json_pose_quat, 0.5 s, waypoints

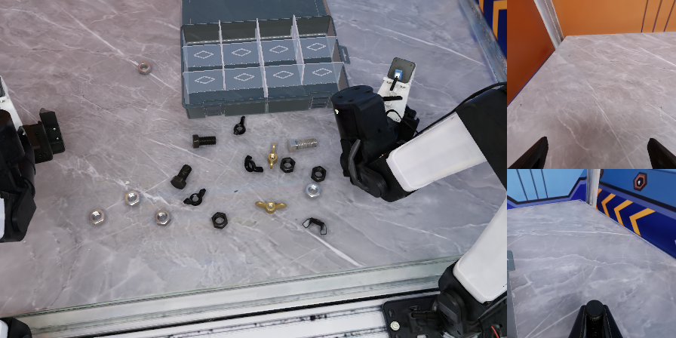R 351 -302 62, 75 -58 -33, -59 -80 7, 16. L 385 332 78, 89 25 -37, 22 -97 -13, 95. Camera -101 6 706, 48 -7 -87, -14 -99 0
{"right": {"position": [0.351, -0.302, 0.062], "rotation": [0.208, 0.780, -0.234, 0.542], "gripper": 0.016}, "left": {"position": [0.385, 0.332, 0.078], "rotation": [0.116, -0.826, -0.055, -0.548], "gripper": 0.095}}

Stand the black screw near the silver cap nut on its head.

{"right": {"position": [0.362, -0.310, 0.058], "rotation": [0.213, 0.733, -0.263, 0.591], "gripper": 0.011}, "left": {"position": [0.385, 0.332, 0.079]}}
